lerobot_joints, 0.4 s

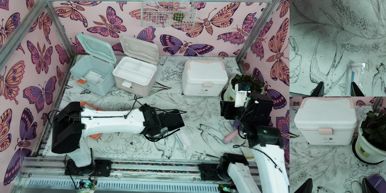R joints -6 34 38 -38 -5 -3, 242 -312 211, 82 0 -57, 1 -100 0, 70. L joints -73 93 69 -49 -20 -102, 158 -16 119, 40 -16 -90, 47 -81 35, 36. Camera -161 37 842, 56 3 -83, 4 -100 -1
{"right_j1.pos": -5.9, "right_j2.pos": 34.2, "right_j3.pos": 37.8, "right_j4.pos": -38.1, "right_j5.pos": -4.8, "right_j6.pos": -3.0, "right_grip.pos": 72, "left_j1.pos": -73.3, "left_j2.pos": 93.4, "left_j3.pos": 69.1, "left_j4.pos": -48.9, "left_j5.pos": -20.2, "left_j6.pos": -102.5, "left_grip.pos": 37}

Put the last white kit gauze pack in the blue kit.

{"right_j1.pos": -5.9, "right_j2.pos": 34.2, "right_j3.pos": 37.8, "right_j4.pos": -38.1, "right_j5.pos": -4.8, "right_j6.pos": -3.0, "right_grip.pos": 72, "left_j1.pos": -82.7, "left_j2.pos": 106.2, "left_j3.pos": 83.4, "left_j4.pos": -54.5, "left_j5.pos": -21.3, "left_j6.pos": -108.5, "left_grip.pos": 40}
